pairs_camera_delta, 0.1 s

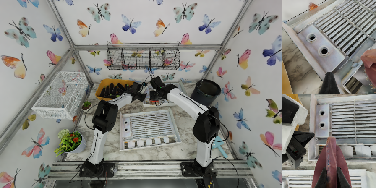R 103 18 813, -11 13 99, 99 -2 11, 17. L 22 14 933, 44 2 90, 79 47 -39, 0. Camera 802, 0 -63 -77

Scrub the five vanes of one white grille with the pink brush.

R: position x=+1 y=-3 z=+8 rotation rx=-2.0 ry=+1.2 rz=-0.9 grip=-17 | L: position x=-2 y=+6 z=+3 rotation rx=-1.5 ry=-0.5 rz=+0.4
